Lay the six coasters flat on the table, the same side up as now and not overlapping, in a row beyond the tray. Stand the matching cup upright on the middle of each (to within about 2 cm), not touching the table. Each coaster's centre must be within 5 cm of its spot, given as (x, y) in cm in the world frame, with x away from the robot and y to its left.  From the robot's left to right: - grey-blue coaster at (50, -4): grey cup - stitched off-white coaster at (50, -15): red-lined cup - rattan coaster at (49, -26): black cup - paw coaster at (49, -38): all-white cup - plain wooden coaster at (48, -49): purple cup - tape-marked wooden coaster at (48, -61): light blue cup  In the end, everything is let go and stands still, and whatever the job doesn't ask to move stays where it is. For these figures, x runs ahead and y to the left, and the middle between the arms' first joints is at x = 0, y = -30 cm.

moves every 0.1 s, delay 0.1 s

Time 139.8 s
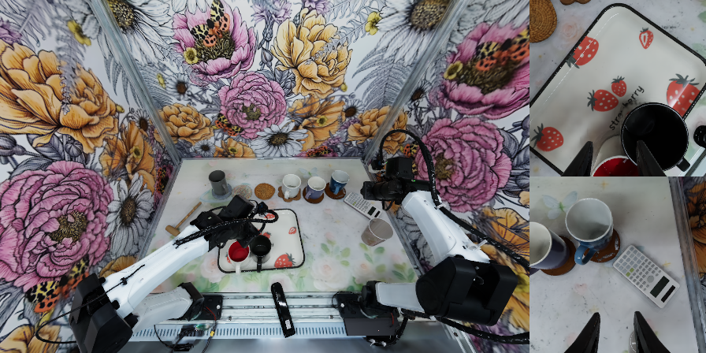C549 R605656360504583556600501493032 L491669323538587532564500423039

L504506497499503500500
L503505497
L502506496
L502506496498503500500
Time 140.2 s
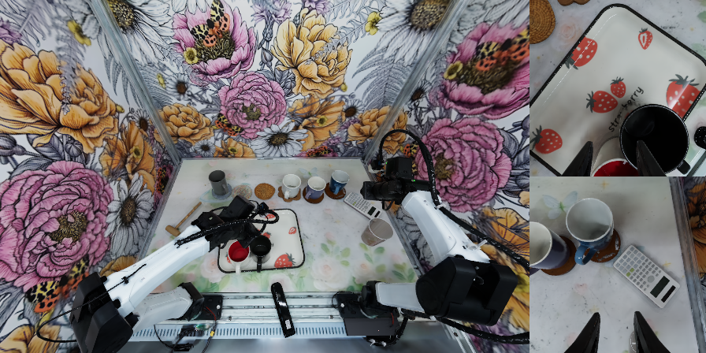C549 R605656360504583556600501493032 L491669323538587532564501423039

L502505496
L502503497
L501501498
hold
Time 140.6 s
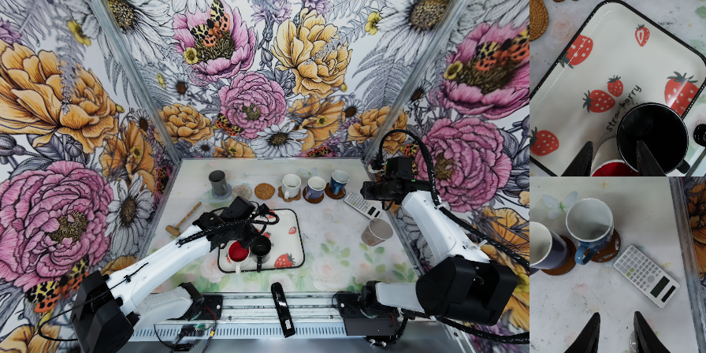C549 R605656360504583556600501493032 L492670322539587530562499422039

hold
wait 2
L502509501
L504516502
L504516502
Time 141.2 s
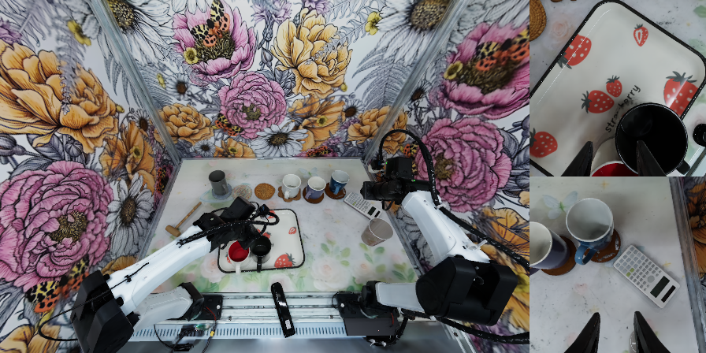C549 R605656360504583556600501493032 L492673322539587529561499421039

L503514503
L503510504
L502510504
L502510504
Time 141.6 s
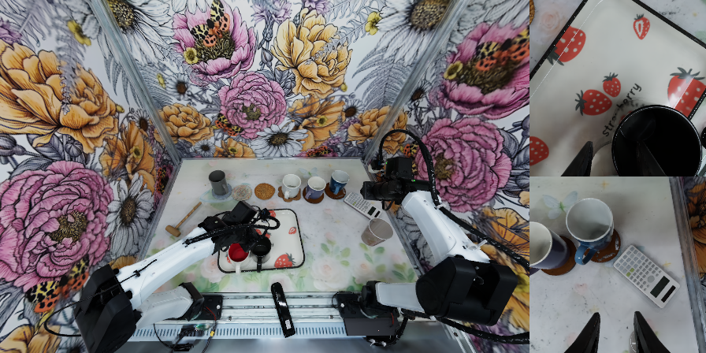C549 R605656360504583556600501493032 L492678321538588528561499421039

L502508504
L502508503
L501508503
L501507503
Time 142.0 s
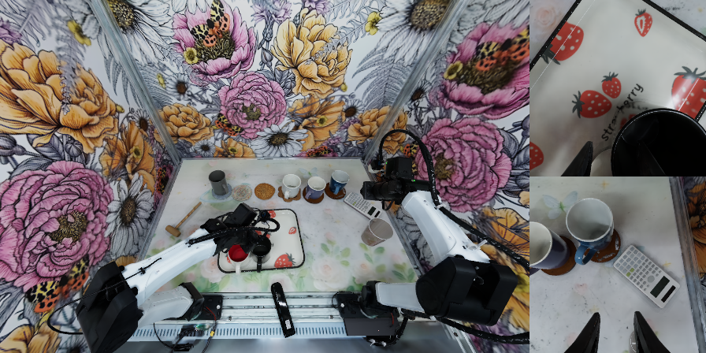C549 R605656360504583556600501493032 L493681322539588529561499421039

L501504503
L501501503
L500500502
hold
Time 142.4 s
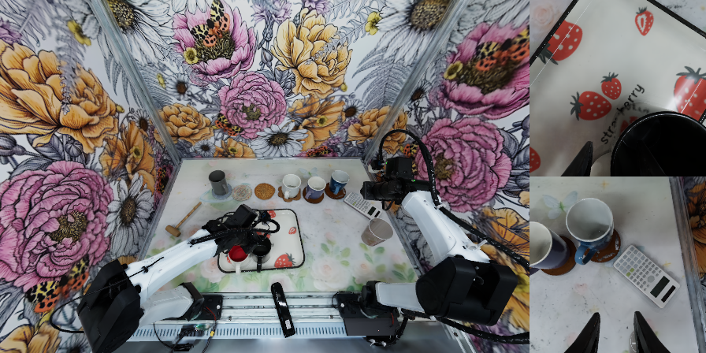C549 R605656360504583556600501493032 L493682322539587529561499421039

hold
hold
L499501501500498500460
L499501501500498500460
